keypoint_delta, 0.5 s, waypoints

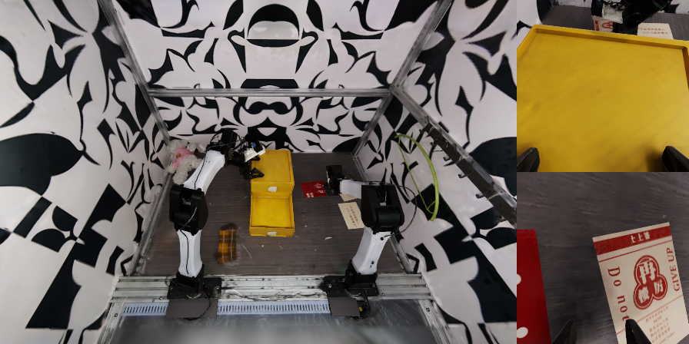R 428 862 589, 38 79 48, 90 -43 1, 34. L 15 659 564, 82 55 14, 16 1 -99, 89. Camera 894, 1 78 63, 100 -2 0

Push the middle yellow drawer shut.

R480452469489499506498498505 L501511501495507496490511504
